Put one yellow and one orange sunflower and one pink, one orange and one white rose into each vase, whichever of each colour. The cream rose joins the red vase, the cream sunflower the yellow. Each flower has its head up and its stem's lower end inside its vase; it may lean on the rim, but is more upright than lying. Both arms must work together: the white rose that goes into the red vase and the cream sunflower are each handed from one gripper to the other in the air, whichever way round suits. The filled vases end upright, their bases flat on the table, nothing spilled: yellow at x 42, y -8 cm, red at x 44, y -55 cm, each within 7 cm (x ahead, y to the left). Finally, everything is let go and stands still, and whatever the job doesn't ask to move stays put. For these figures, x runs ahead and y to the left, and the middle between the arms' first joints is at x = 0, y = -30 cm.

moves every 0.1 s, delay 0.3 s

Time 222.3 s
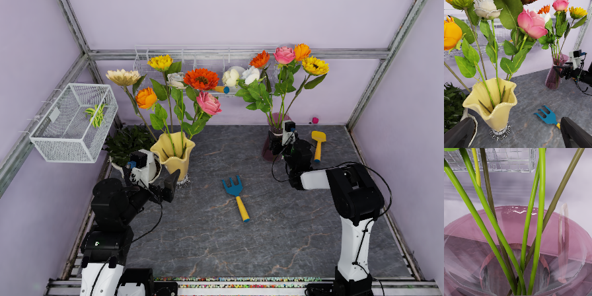C550 R555682422475503597597500525063 L459641348540514590591500459088

hold
hold
hold
hold
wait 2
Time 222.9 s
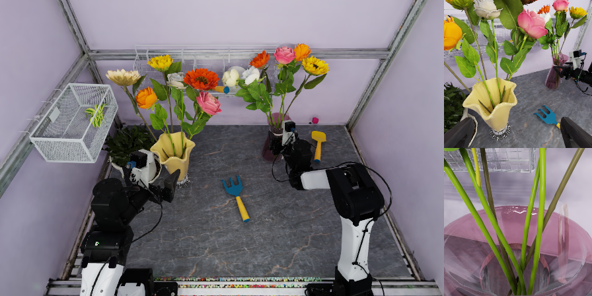C550 R555682422475503597597500525063 L459641348540514590591500459088

R499491499504500501490
R499484499507500502490
R499476498510500503490
R500469498513500504490
R500460497515500504490
R500451497516500504490
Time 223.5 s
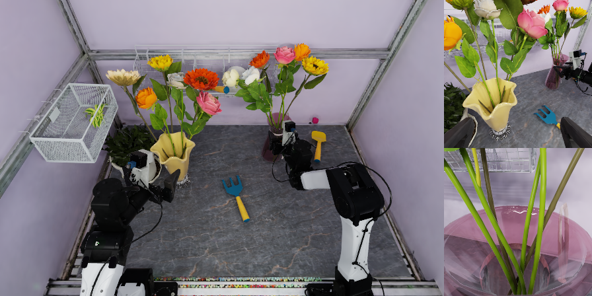C550 R555682422475502597597500525063 L459641348540514590591500459088

R501440497516500504490
R502429496515500504490
R509423486515501504490
R509424486516501504490
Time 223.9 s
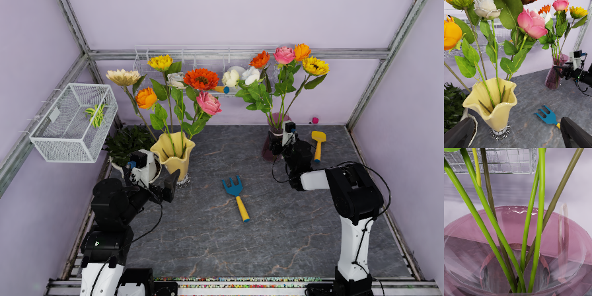C550 R555682422474501597597500526063 L459641348540514590591500459088

R509425487518501505490
R506425493520501505490
R504425495520501505490
R504424494520501505490
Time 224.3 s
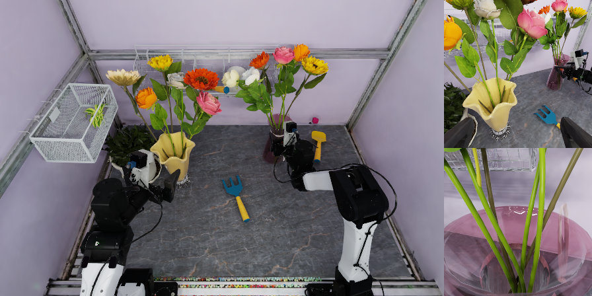C550 R556682420474506596597500526063 L459641348540514590591500459088

R504425494520501505490
R504426495521501505490
R511423485521502505490
R519432474519502505490
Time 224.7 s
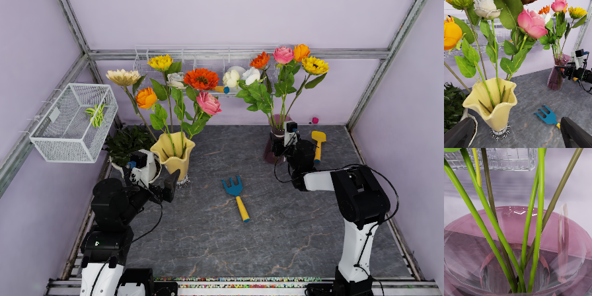C550 R557681419474506596597500526063 L459641348540514590591500459088

R526447465516502504490
R529465462513502502490
R527479463510502501490
R524484463508501501490
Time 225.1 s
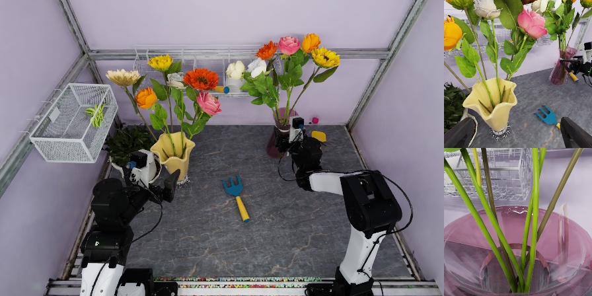C550 R560669415475498597597500525063 L459641348540514590591500459088

R521482462509500501490
R520482463510499501490
R520483464511499500490
R513494475512499500490
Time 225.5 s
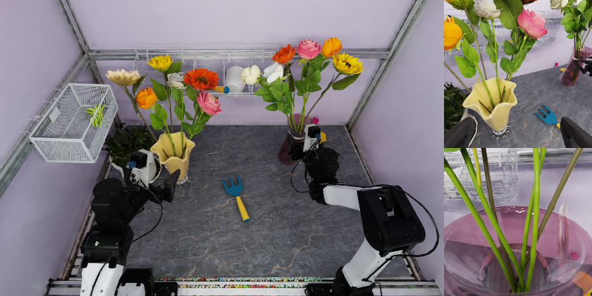C550 R570668403479497598598500521063 L459641348540514590591500459088

R506504485511499500490
R499510494509498500490
R496515499506498500490
R496516501503498500490
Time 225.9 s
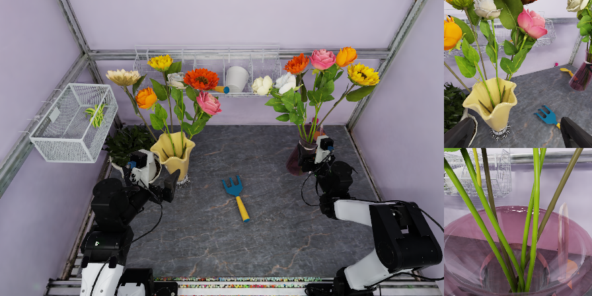C550 R577669393480496598598500520063 L459641348540514590591500459088

R497514501501499500490
R498511501500499500490
R498506501
R498509501501499500490
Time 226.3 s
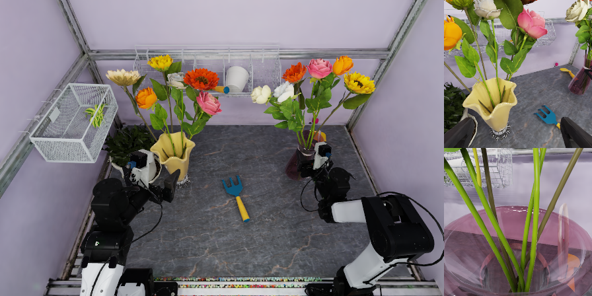C550 R577676392479497598598500521063 L459641348540514590591500459088

R498512501499500500490
R499514501
R499515501498500500490
R499517501497500500490
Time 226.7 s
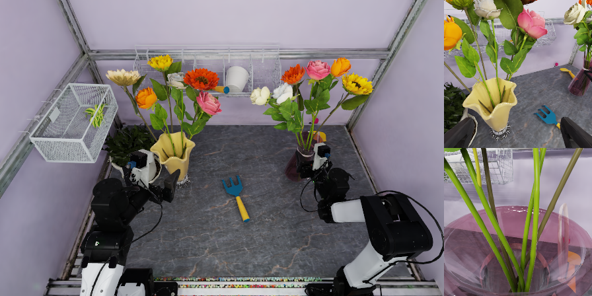C550 R576678392478499598598500522063 L459641348540514590591500459088

R499518501496500500490
R499516501497500500490
R499514500
R499512500
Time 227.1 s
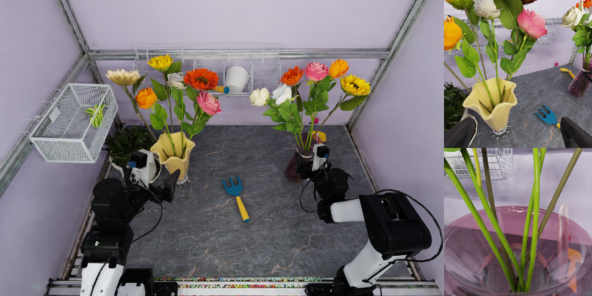C550 R576679392478501598598500522063 L459641348540514590591500459088

R499511500
R499510501
R499509501
R499507500
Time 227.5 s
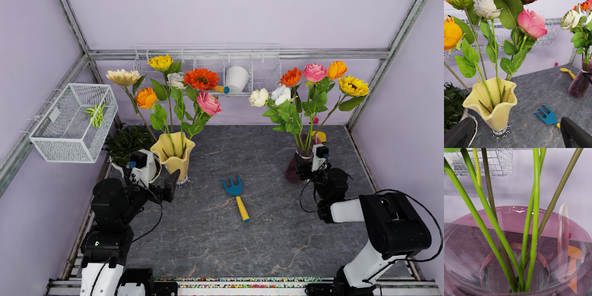C550 R576681392478503598598500522063 L459641348540514590591500459088

R499504500
R500504499
R500503500
R500503500
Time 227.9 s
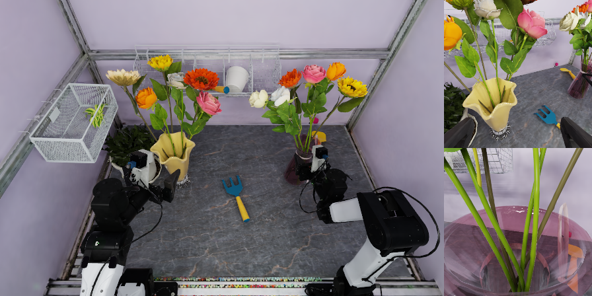C550 R576682392478503598598500522063 L459641348540514590591500459088

R500503500
R500503500
R500504500
R500505500
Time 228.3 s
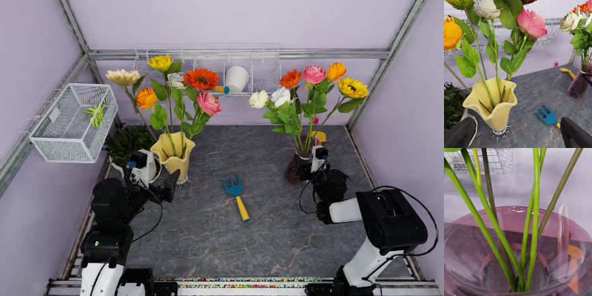C550 R576682392478502598598500522063 L459641348540514590591500459088

R500506500
R500507500
R500507499
R500507499
R500507499
R500507499
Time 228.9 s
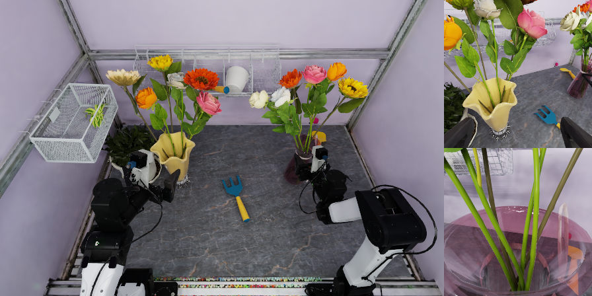C550 R576682392478501598598500522063 L459641348540514590591500459088

R500507499
R500507499
R500507500
R500507500
R500507500
R500507500
R500507500
R500507500
R500506500
R500506500
R500506500
R500506500
R500506500
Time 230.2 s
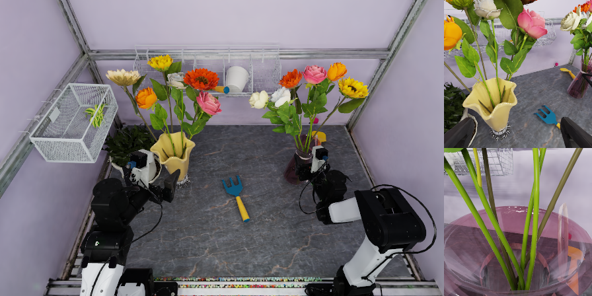C550 R576682392478500598598500522063 L459641348540514590591500459088

R500506500
R500506500
R500506500
R500506500
R500506500
R500506500
R500506500
R500505500
R500505500498500500527
R500505500498500500527
R500505500498500500524
R500503499
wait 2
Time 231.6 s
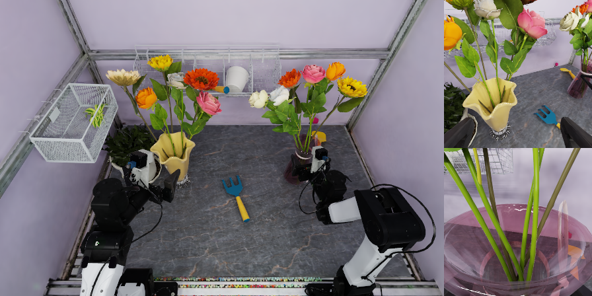C550 R576683392478501598598500522088 L459641348540514590591500459088

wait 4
R502497490
R504495481
R506489472
R508480470503500500500
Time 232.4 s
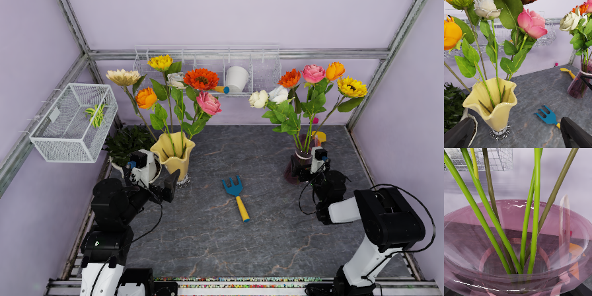C550 R576684392478503598598501522089 L459641348540514590591500459088

R508477472503500500500
R507482475
R504487480
R502495487
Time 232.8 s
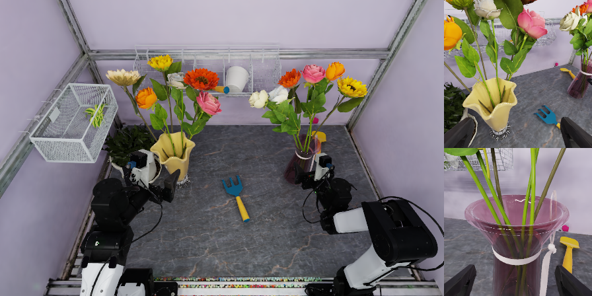C550 R578682383479503598598501521089 L459641348540514590591500459088

R502497490
R502498491
R503496490
R502493491
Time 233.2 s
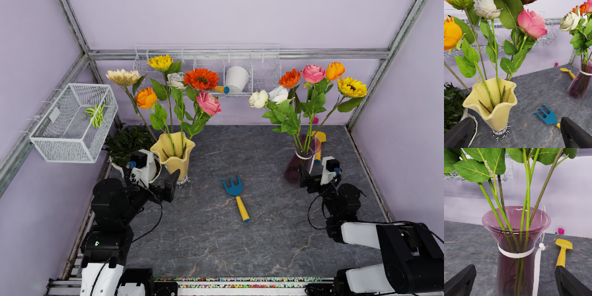C550 R579678377479501598598501521089 L459641348540514590591500459088

R502494491
R501495491
R502495491
R501496494
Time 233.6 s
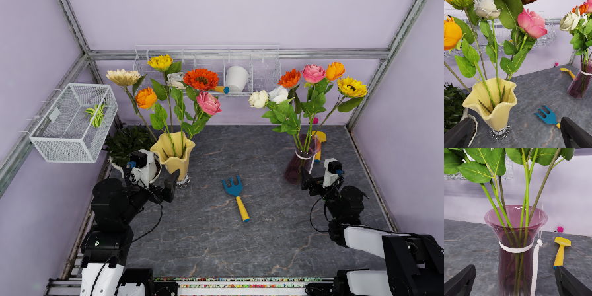C550 R580677374479502598598501521089 L459641348540514590591500459088

R501497497
hold
hold
R500498499
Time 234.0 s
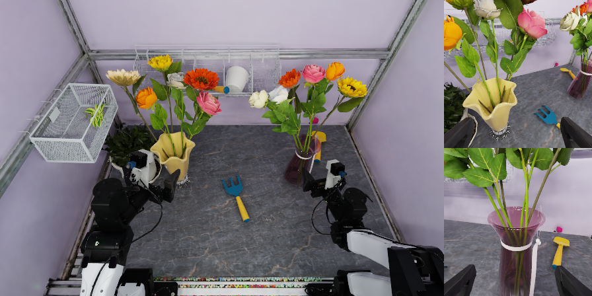C550 R581675372479502598598501521089 L459641348540514590591500459088

R500497499
R500497499
R500497499
R500498499
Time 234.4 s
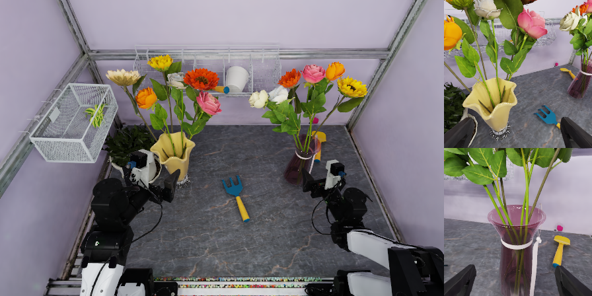C550 R581676372478503598598502521089 L459641348540514590591500459088

hold
hold
hold
hold
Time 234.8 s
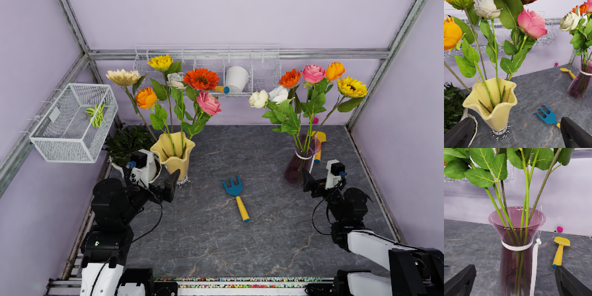C550 R581675371478502598598501522089 L459641348540514590591500459088

hold
hold
hold
hold
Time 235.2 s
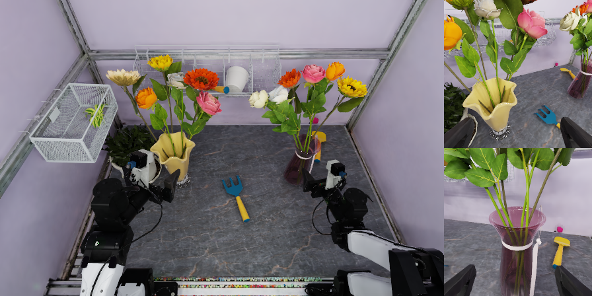C550 R581675371478502598598501522089 L459641348540514590591500459088

hold
hold
hold
hold
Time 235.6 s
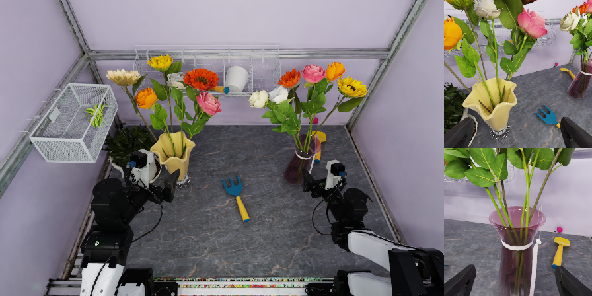C550 R581675371478502598598501522089 L459641348540514590591500459088

hold
hold
hold
hold
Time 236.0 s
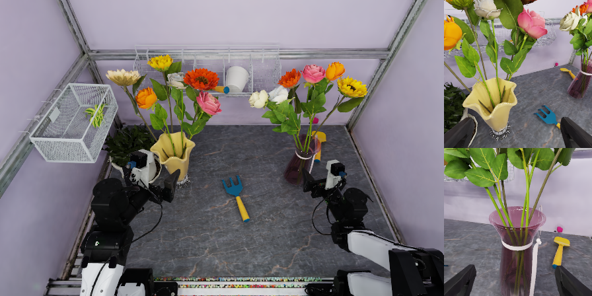C550 R581675371478502598598501522089 L459641348540514590591500459088

done
